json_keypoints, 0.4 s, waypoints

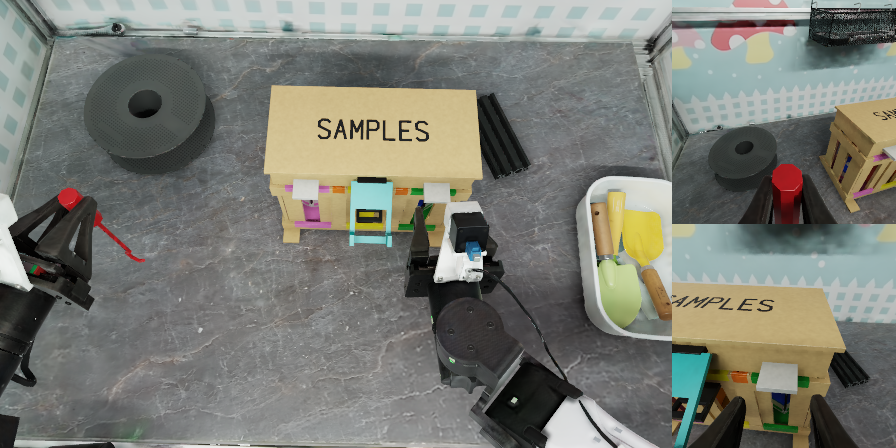R 323 -116 190, 98 7 -19, 8 -100 2, 49. L 286 274 286, 96 -24 -13, -25 -97 0, 18. Camera 122 1 729, 33 2 -94, 3 -100 -1
{"right": {"points": [205.0, -124.8, 212.3, 319.9, -81.7, 189.2, 325.1, -150.7, 190.3]}, "left": {"points": [170.9, 303.9, 301.5, 281.5, 256.3, 285.6, 290.8, 292.7, 285.5]}}

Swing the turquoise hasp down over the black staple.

{"right": {"points": [211.9, -85.1, 279.3, 315.7, -53.7, 224.6, 321.0, -91.4, 226.2]}, "left": {"points": [170.9, 303.9, 301.5, 283.7, 264.7, 285.6, 288.6, 284.1, 285.5]}}
